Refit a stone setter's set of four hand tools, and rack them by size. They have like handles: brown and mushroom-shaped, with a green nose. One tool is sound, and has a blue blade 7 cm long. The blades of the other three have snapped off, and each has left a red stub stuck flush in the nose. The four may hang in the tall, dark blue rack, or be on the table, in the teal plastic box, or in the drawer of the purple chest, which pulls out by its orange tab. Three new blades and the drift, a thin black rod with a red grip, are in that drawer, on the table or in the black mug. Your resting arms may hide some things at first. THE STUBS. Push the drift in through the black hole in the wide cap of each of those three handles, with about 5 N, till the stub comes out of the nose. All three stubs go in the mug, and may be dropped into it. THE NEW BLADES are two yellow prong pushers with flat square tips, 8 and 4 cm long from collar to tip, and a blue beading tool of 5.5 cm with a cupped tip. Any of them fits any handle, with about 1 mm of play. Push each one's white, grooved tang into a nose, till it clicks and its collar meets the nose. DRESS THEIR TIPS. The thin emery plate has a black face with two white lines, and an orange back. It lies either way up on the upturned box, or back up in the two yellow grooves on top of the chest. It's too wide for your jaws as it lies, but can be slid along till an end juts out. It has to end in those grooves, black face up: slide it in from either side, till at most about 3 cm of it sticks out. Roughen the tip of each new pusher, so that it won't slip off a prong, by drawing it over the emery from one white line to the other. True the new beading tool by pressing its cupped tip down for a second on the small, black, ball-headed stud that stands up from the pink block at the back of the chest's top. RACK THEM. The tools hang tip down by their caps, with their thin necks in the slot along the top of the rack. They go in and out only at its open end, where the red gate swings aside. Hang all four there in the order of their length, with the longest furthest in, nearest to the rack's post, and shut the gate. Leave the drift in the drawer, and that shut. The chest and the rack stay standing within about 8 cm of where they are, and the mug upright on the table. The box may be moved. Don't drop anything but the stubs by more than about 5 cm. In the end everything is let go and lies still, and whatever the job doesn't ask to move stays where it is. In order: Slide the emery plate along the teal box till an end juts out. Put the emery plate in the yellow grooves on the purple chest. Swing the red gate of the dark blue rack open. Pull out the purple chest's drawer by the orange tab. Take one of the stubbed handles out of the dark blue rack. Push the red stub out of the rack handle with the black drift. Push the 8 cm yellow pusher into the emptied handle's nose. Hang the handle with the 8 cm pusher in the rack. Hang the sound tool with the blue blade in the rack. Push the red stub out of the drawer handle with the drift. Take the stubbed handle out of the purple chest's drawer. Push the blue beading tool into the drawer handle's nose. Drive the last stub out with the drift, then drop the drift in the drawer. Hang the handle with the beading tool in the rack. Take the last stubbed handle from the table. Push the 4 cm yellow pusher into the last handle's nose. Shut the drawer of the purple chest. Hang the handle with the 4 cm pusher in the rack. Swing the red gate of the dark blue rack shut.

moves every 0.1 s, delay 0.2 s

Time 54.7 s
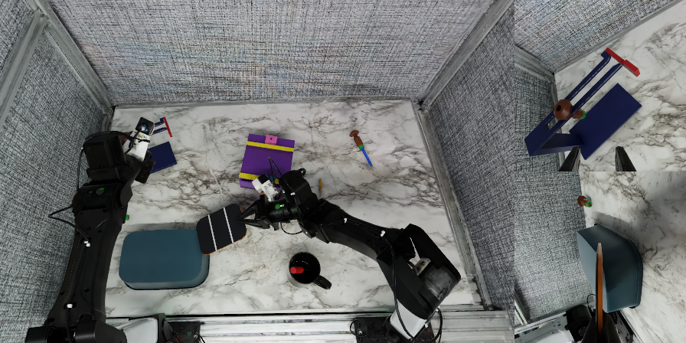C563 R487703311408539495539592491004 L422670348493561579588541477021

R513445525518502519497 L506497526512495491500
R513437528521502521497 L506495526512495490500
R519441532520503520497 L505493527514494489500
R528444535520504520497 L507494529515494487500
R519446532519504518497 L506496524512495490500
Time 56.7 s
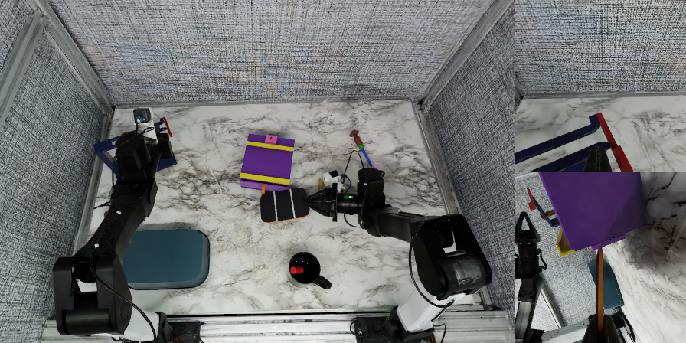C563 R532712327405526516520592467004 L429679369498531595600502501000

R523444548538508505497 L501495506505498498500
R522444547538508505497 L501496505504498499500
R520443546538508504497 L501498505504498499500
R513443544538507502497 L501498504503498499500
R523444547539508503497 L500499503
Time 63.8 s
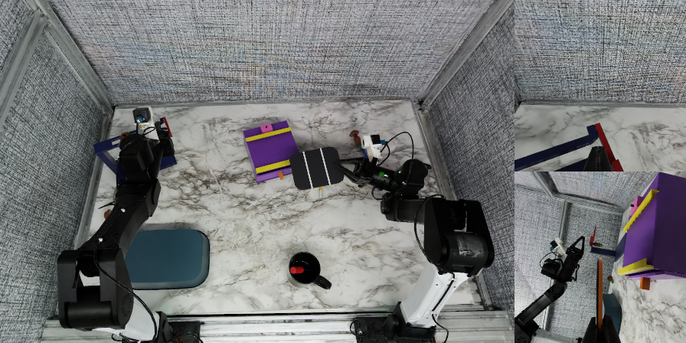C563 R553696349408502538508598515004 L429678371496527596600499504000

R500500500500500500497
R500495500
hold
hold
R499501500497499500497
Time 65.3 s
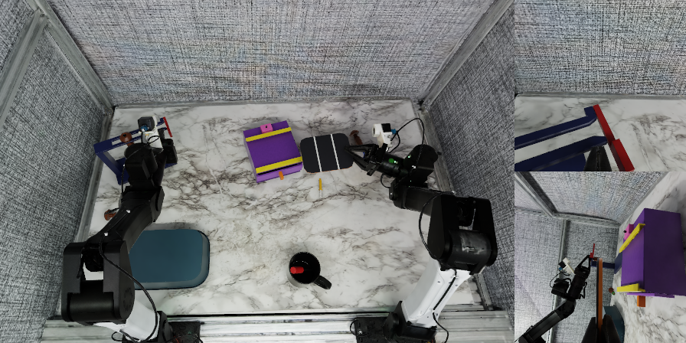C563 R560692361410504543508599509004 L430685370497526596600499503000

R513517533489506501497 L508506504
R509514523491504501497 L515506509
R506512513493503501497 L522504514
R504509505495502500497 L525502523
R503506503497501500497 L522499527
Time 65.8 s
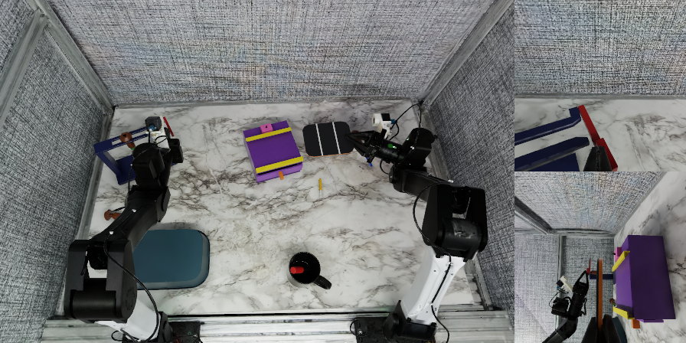C563 R563696372412507547508600499004 L436686371497527596600501503000

R503505503 L512500522
R503504503 L504502519499497499500
R503503503 L500504518499497499500
R502503502 L500504519
R501502501 L500506517
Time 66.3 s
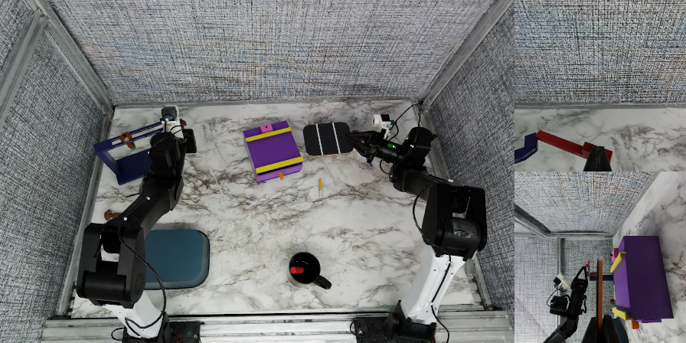C563 R564697373412508547508600497004 L442685379498525597600501502000

L500507512
L499508511
L497508511
L496508512
L495509512498498500500
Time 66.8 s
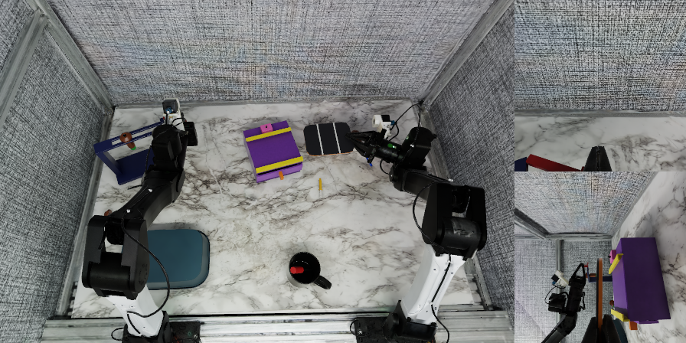C563 R564698373412509547508600496004 L442684384497524597600501503000

L496509509
L497509507497499500500
L497510504497499500500
L497510504497499500500
L498510504
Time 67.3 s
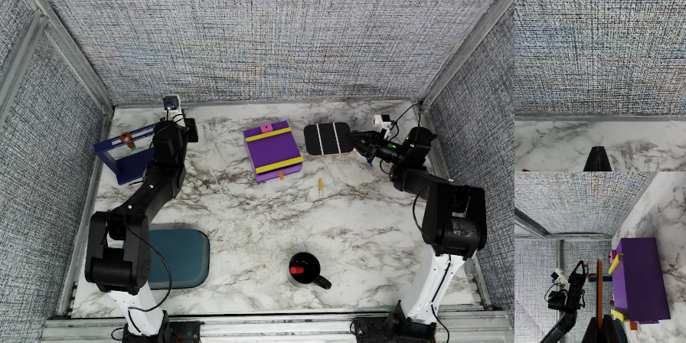C563 R564698373412509547508600496004 L443684386497524597600501503000

L498510504
L498510503
L498510501
L498510500
L498510499
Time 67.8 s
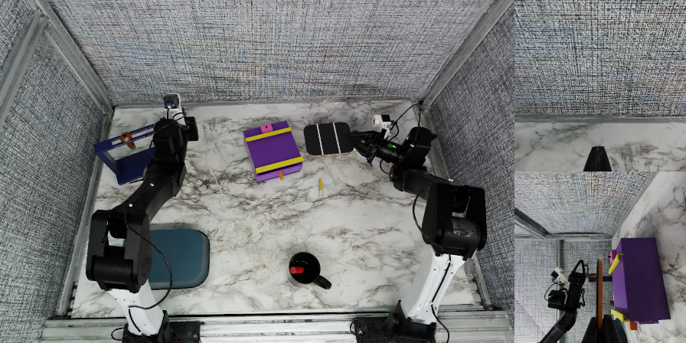C563 R564698373412509547508600496004 L443684387497523597600501503000

L498509499
L498509499
L498509499
L498509499
L498509499
L498509499
L498508499
L498508499
L498508499
L498508499
L498508499
L499508499
L498507499
L499506499
L499506499
L499506499
L499506499
L499506499
L499506499
L499506499
L499506499
L499506499
L499506499
L500495494
L502484489
L501478492
L500472495
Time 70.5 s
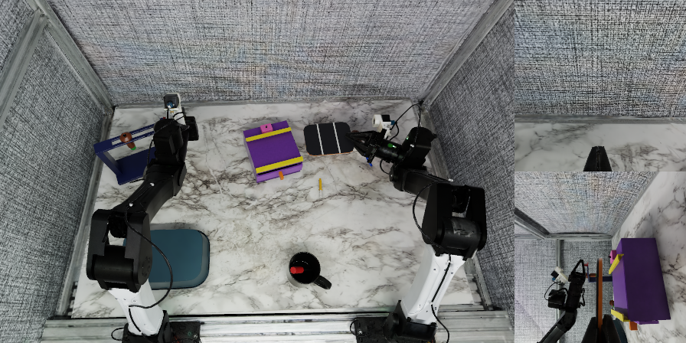C563 R564698373412508547508600497004 L443684387497524597600500503000

L501479496
L501486494504500499500
L502488483505500499500
L503490475505500499500
L504489477504501499500
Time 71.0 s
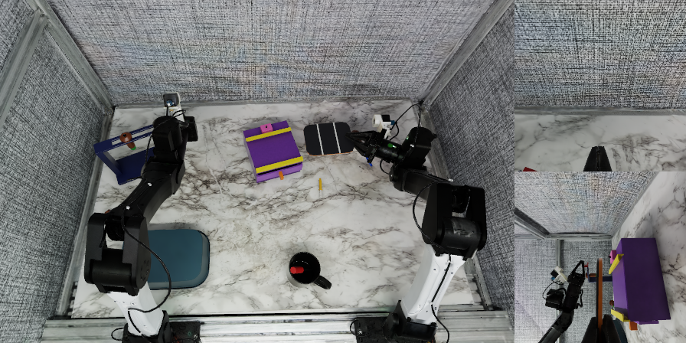C563 R564698373412508547508600497004 L442684385496528596600501504000

L507493481504502499500
L510495484504503499500
L511497483503503499500
L512498485502504499500
L512501489501504499500
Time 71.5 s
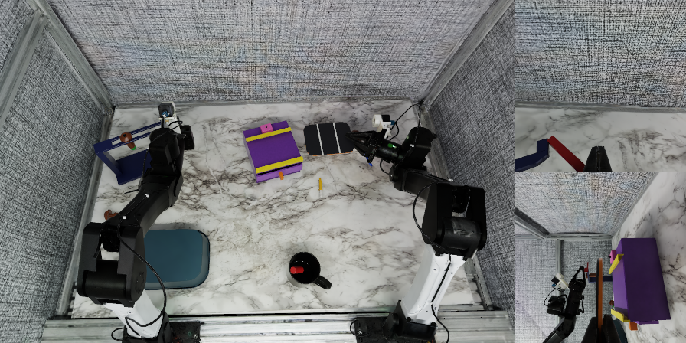C563 R564698373412508547508600497004 L439684378492525596600501508000

L512503492500504499500
L513506494499504499500
L512509494499504499500
L512512494498504500500
L512512495498504500500
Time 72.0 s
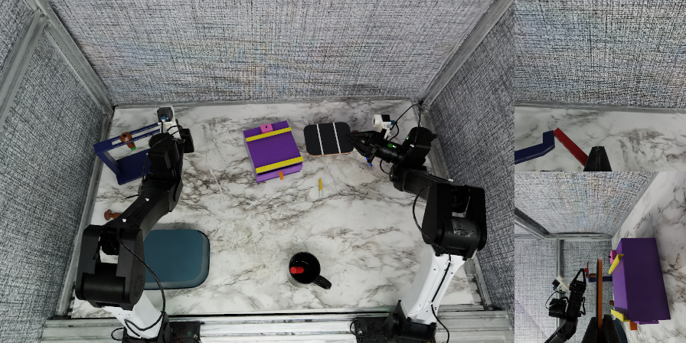C563 R564698373412508547508600497004 L439684377492523597600501508000

L513512495497504500500
L512512495497504500500
L512512495497504500500
L512512495497504500500
L512512495496504500500
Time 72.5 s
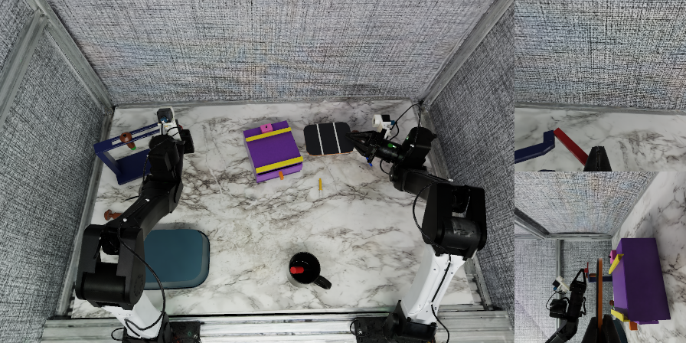C563 R564698373412508547508600497004 L439684377492522597600500508000

L511511496496504500500
L511511496496504500500
L511512496496504500500
L510511496496504500500
L510511496496504500500
L510511496496504500500
L511511496496504500500
L511511496496504500500
L510511496496504500500
L510511496496504500500
L507501496496504500500
L504491496496504500500
L502481496496504500500
L502473496497504500500
L504473497499504500500
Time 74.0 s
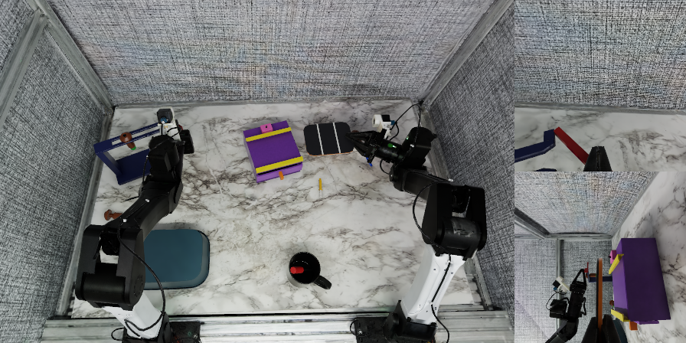C563 R564698373412508547508600497004 L439684376493524597600501508000

L505473498502503500500
L505472499505503500500
L505472500506503500500
L505472500506503499500
L505472500507503499500
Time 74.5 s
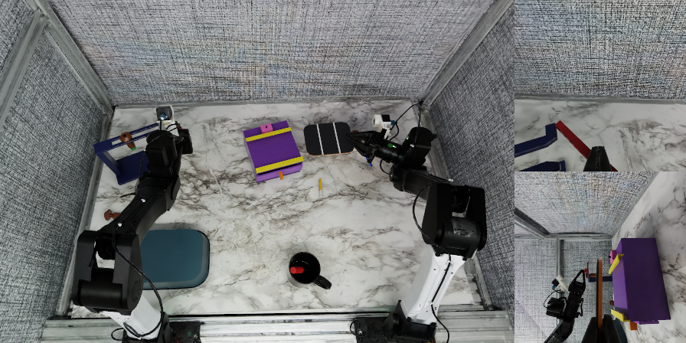C563 R564698373412508547508600497004 L439684376493530595600501507000

L505472500507503500500
L504474502508502500500
L503474503508501500500
L502474504509501499500
L500475504508500499500
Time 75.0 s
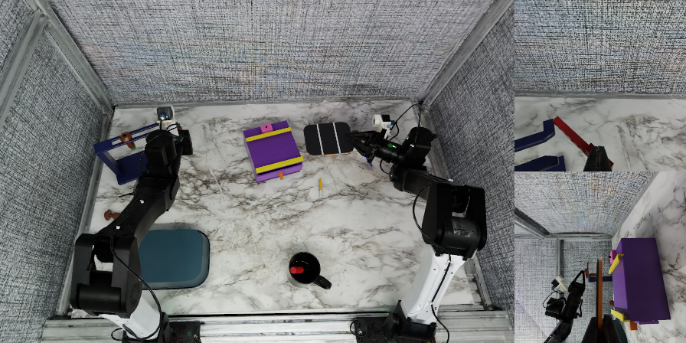C563 R564698373412508547508600497004 L440684375495533594600501504000

L500475504508500499500
L500476504508499500500
L499477504508499500500
L498481503507499500500
L498487502505499500500
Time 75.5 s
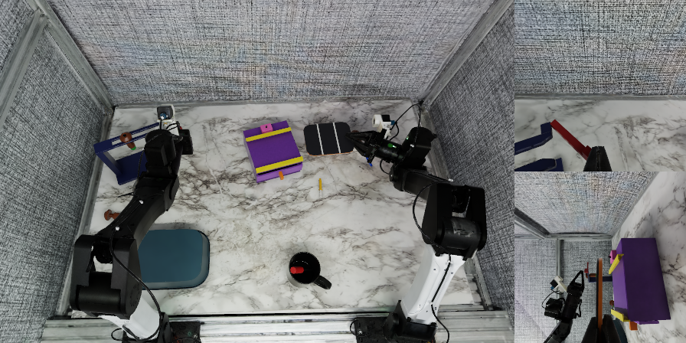C563 R564698373412508547508600497004 L440682375497530595600501503000

L499494501
L500498501
hold
hold
L498502500
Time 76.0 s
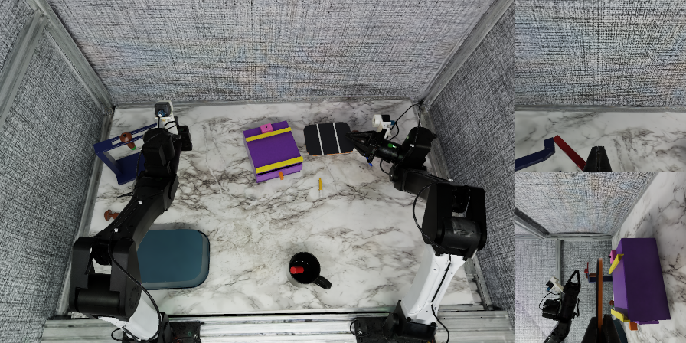C563 R564698373412508547508600497004 L440678376497525597600500503000

L499503500
L499503500
L500502500
L499503500
L500502500
L500502500
L496507495
L492511489
L490515484
L488518481
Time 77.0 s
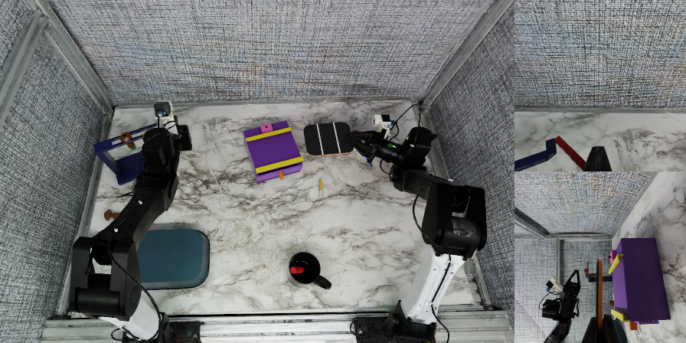C563 R564698373412508547508600497004 L440678375496525597600501504000

L492512486
L497511491
L500511494500502499500
L500515494
L499515495
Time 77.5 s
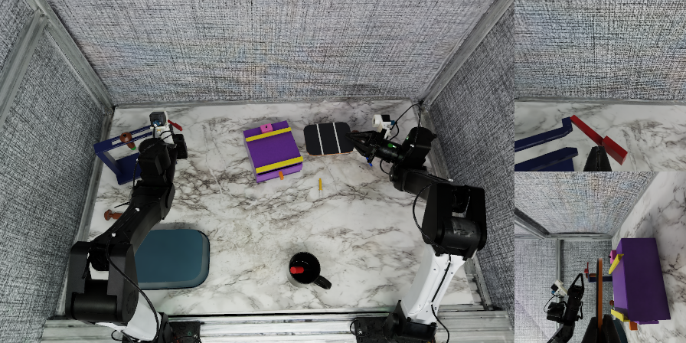C563 R564698373412508547508600497004 L436682371494525597600501506000

L499516496
L500518497
L500522497
L500526497497501500500
L500526497496501500500
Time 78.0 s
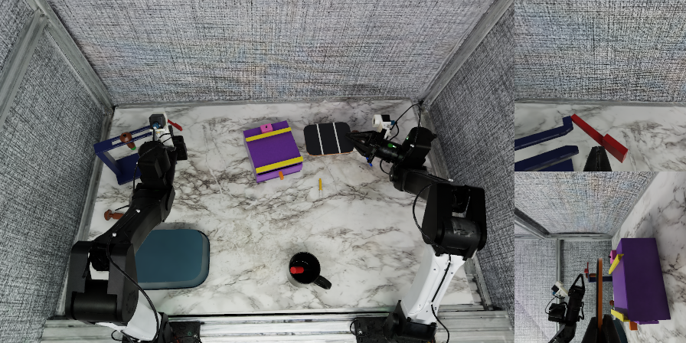C563 R564698373412508547508600497004 L436682370495523597600501505000

L500525497495501500500
L501522497495501500500
L501521497496501500500
L501521497496501500500
L501521497496501499500
L501520498495501500500
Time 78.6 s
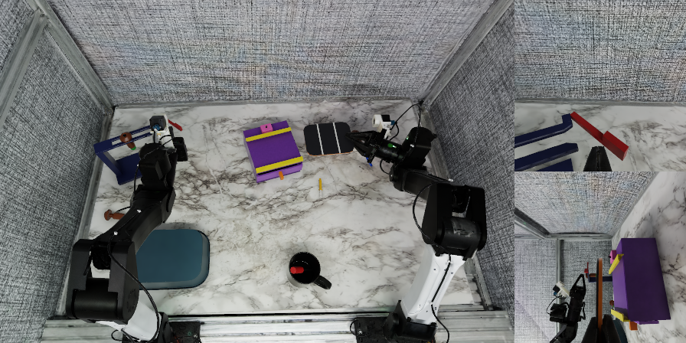C563 R564698373412508547508600497004 L436684370495523597600501505000

L500513499497501500500
L500505499
L500502499
hold
hold
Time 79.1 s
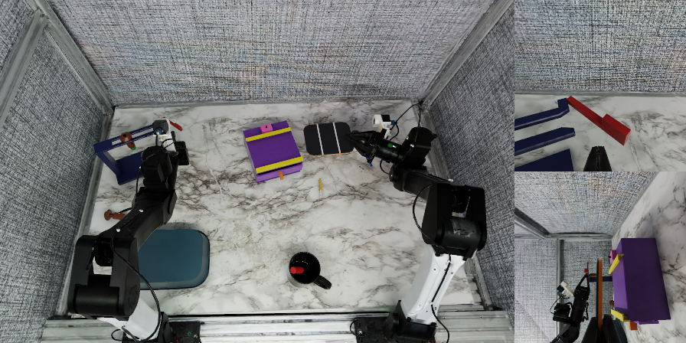C563 R564698373412508547508600497004 L436689370496526596600501504000

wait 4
L504499505
L509499509500500499500
L512499513
L513495517
L514492517
L513493517
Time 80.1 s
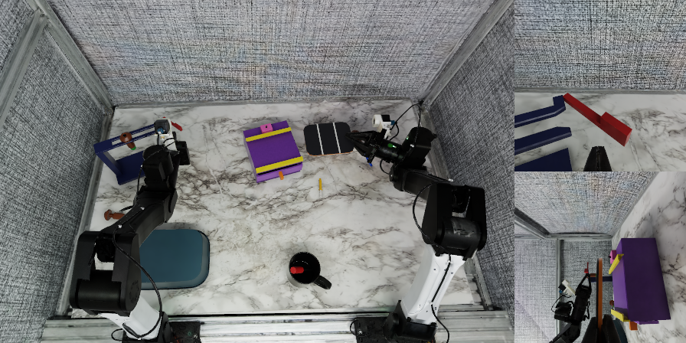C563 R564698373412508547508600497004 L438690372496527596600501504000

L510495517
L510496518
L508496518
L507496518
L505496518
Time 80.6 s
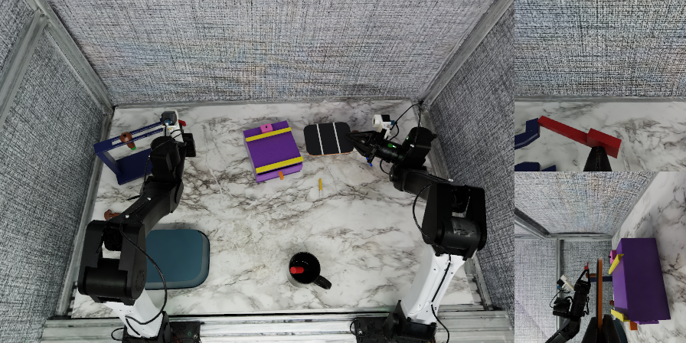C563 R564698373412508547508600497004 L441690378497526596600502503000

L503496516
L502496514
L501496512
L500496512
L499496512
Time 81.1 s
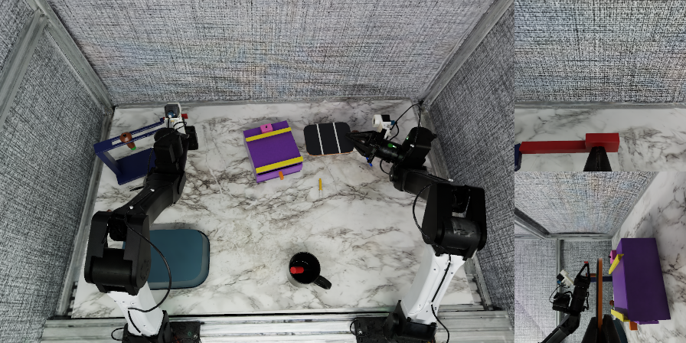C563 R564698373412508547508600497004 L442690384497527596600502503000

L500496512
L501496509
L502496506
L502496504
L502496504
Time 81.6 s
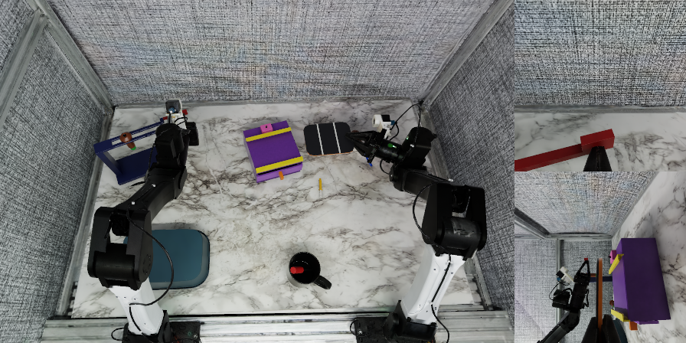C563 R564698373412508547508600497004 L442690386497527596600502503000

L501496504
L501496504
L501497503
L501498502
hold
hold
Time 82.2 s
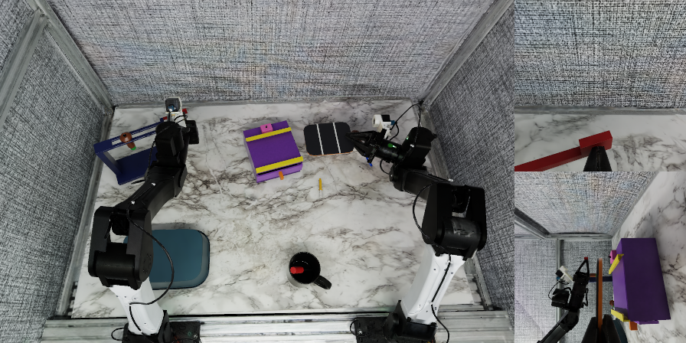C563 R564698373412508547508600497004 L442689387497527596600500503000

hold
hold
R503494486498503496497 L505495493
R506489473497506492497 L511489487
R508483462495508489497 L515485481
R511478459498510486497 L522484475
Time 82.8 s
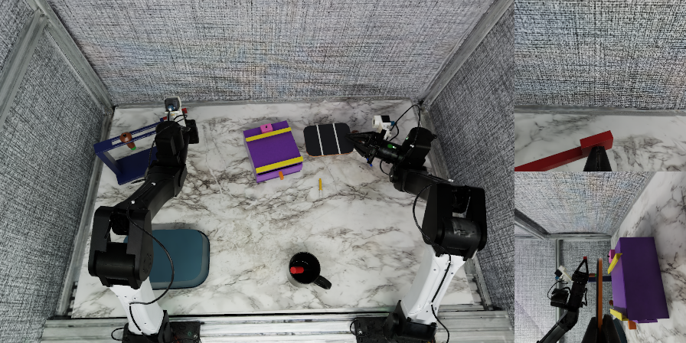C563 R564699370413512548509599492004 L442689387495527596600500505000

R512486458497511484497 L525483472499500499500
R512502457494511485497 L524486472497499499500
R512511456492511485497 L527496472493497498514
R512513455491511484497 L529506471490496498508
R512509455492510484497 L531513471488495498505
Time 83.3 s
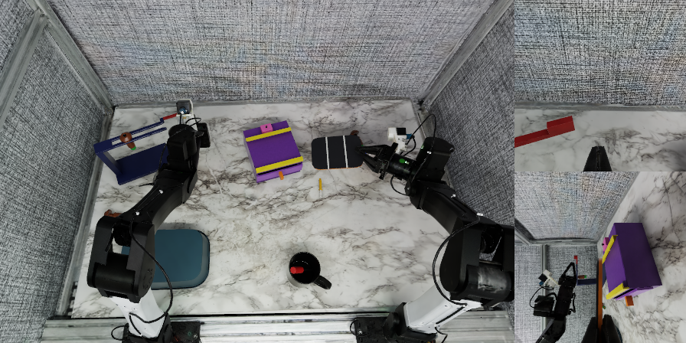C563 R568692354422526557524596488004 L453684380496529596600499504002

R512506454493510484497 L531516471487495499500
R512507453493510484497 L529513471487494499500
R512510452492510484497 L528508473489493498500
R512511452491510484497 L528503474490493497509
R513511451490511484497 L528505474489493497509
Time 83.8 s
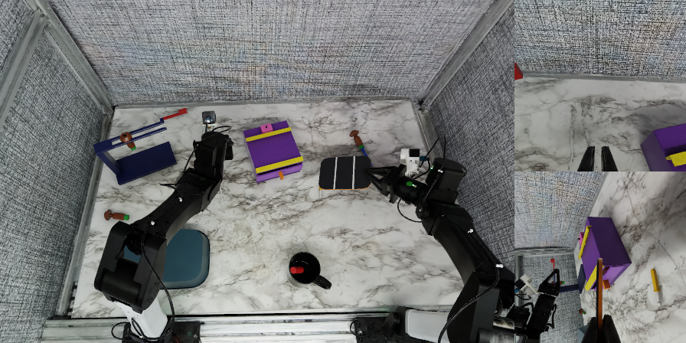C563 R572691337436543564539590479004 L470691371494544590600499507006

R513513451490511485497 L527509474488493498505
R510513464491508489497 L527514473487493499505
R507514477493505493497 L528521473485493500505
R505514488494502496497 L527527472484493501500
R503512491495501498497 L526527471484493501506
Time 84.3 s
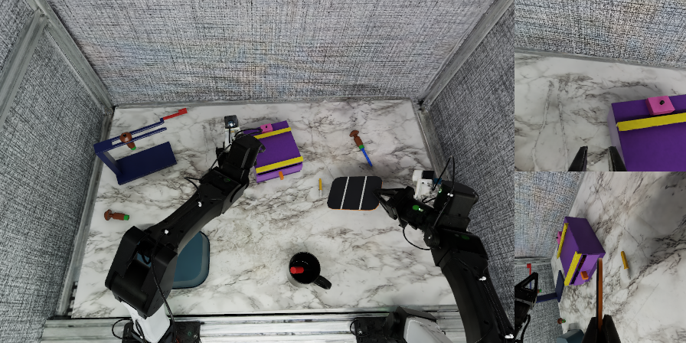C563 R576691324451555568549582469004 L485691363493553584599495512019

R502508493497500498497 L525526470484493501506
R501506494 L525523471484493501500
R500505495 L525523470484493501506
R500503496 L524524469484493502506
R500500498 L523525468484493503500
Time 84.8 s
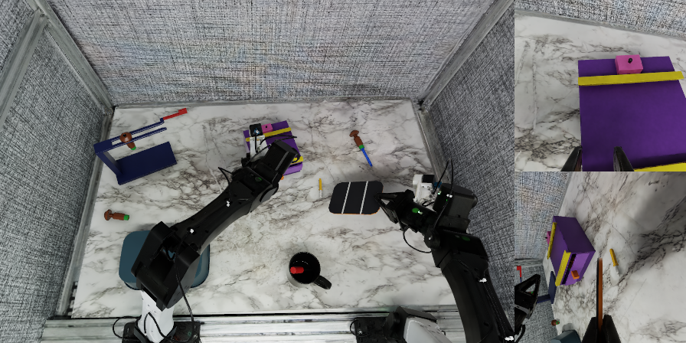C563 R577694322452559566550579466004 L502697356491566574598493517027

R500498499 L522524468484494503506
R500497500 L519522470485494503505
R500498501 L514520472486495503500
L510519474487495503500
L504517478488497504500
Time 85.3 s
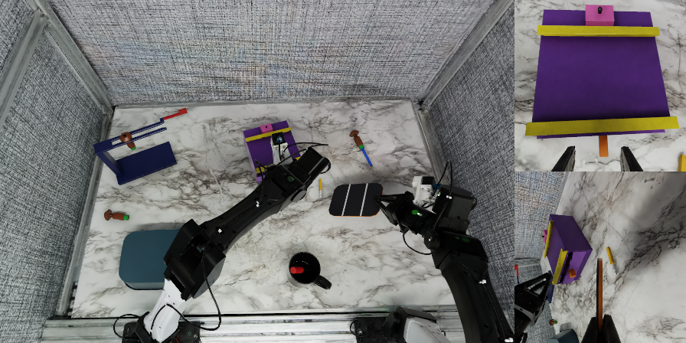C563 R577694322453559565551579465004 L516702348489575565597494523035

L498519485490498504500
L494520490492498504500
L493520494493499504500
L494518496494499503500
L495516497495500503500
